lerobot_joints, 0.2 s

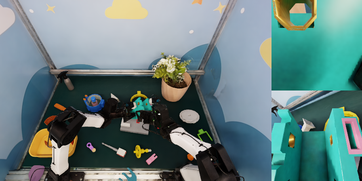R joints 26 74 33 10 -12 30, 329 -113 136, 66 55 -51, 26 -81 -53, 94. L joints -35 118 58 40 36 20, 363 -73 100, 27 -92 -28, -96 -24 -15, 36. Camera -117 -63 898, 63 0 -77, 0 -100 0
{"right_j1.pos": 25.6, "right_j2.pos": 74.4, "right_j3.pos": 33.5, "right_j4.pos": 9.7, "right_j5.pos": -12.3, "right_j6.pos": 30.5, "right_grip.pos": 96, "left_j1.pos": -35.2, "left_j2.pos": 117.7, "left_j3.pos": 57.8, "left_j4.pos": 40.4, "left_j5.pos": 36.2, "left_j6.pos": 20.3, "left_grip.pos": 37}

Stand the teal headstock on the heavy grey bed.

{"right_j1.pos": 26.1, "right_j2.pos": 74.9, "right_j3.pos": 34.9, "right_j4.pos": 10.3, "right_j5.pos": -11.8, "right_j6.pos": 30.6, "right_grip.pos": 96, "left_j1.pos": -35.2, "left_j2.pos": 117.7, "left_j3.pos": 57.8, "left_j4.pos": 40.4, "left_j5.pos": 36.2, "left_j6.pos": 20.3, "left_grip.pos": 0}
